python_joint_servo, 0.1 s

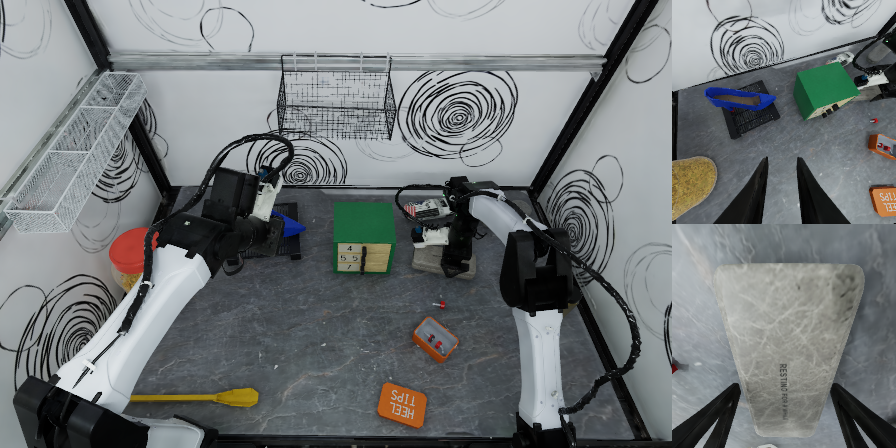R joints 5 138 116 -69 0 -70, 462 -253 30, -1 0 -100, 97 -24 -1, 93. L joints -20 78 79 -47 0 0, 356 177 285, 66 -24 -71, -34 -94 0, 30. Camera -117 58 861, 64 -1 -76, 0 -100 1
right.servo_j([0.092, 2.409, 2.027, -1.203, -0.007, -1.228])
right.gripper.move(0.093)
left.servo_j([-0.345, 1.362, 1.384, -0.819, 0.001, 0.000])
left.gripper.move(0.030)

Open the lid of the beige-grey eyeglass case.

right.servo_j([0.091, 2.402, 2.027, -1.201, -0.009, -1.228])
